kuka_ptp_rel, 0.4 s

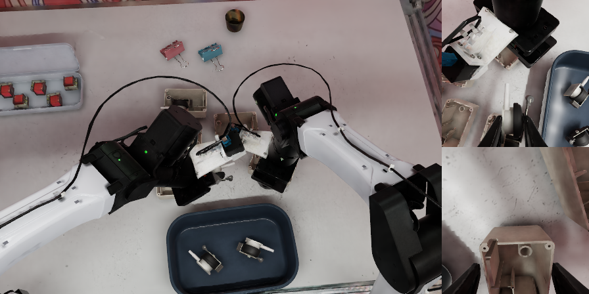R joints 27 108 72 -51 -4 -40, 310 -139 37, 3 8 -100, 91 -41 0, 77. L joints -45 92 65 -29 14 21, 261 -15 129, 21 -57 -80, -94 -35 0, 21. Camera 10 -15 878, 38 -2 -93, 1 -100 2

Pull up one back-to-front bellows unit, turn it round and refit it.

R: PTP_REL {A1 0.00, A2 -0.01, A3 0.00, A4 0.01, A5 0.05, A6 0.00}
R: GRIP(48.8)
L: PTP_REL {A1 0.08, A2 0.02, A3 0.15, A4 -0.16, A5 0.04, A6 0.06}
L: GRIP(13.4)
